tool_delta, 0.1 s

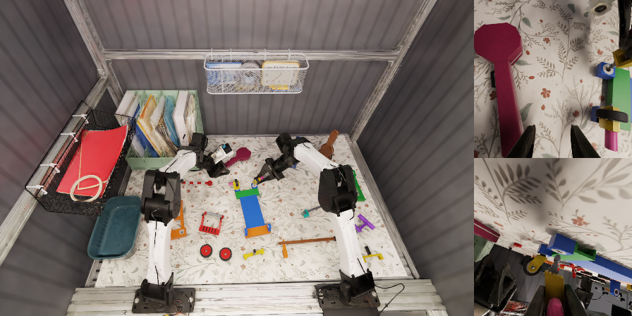R 102 828 547, -71 68 -18, 50 31 -81, 17. L -54 825 597, 66 72 22, 42 -10 -90, 33. Camera 894, 0 78 63, 100 0 0

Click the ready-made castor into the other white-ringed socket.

R506500506500501501483 L500500500500500500499
